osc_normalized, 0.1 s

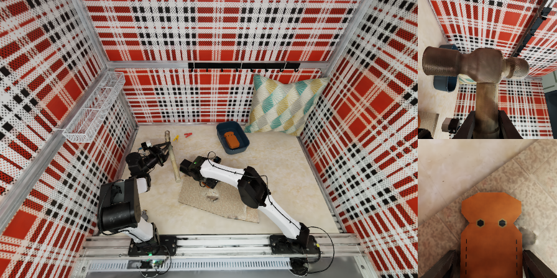R 321 49 27, 37 -33 -87, -65 -76 1, 69. L 391 257 222, 76 -65 2, 4 7 100, 21. Camera -123 75 884, 64 -1 -76, -1 -100 1

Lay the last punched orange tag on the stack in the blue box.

[-0.002, 0.000, 0.000, 0.000, 0.000, 0.000, -0.39, 0.000, 0.000, 0.000, 0.000, 0.000, 0.000, 1.00]
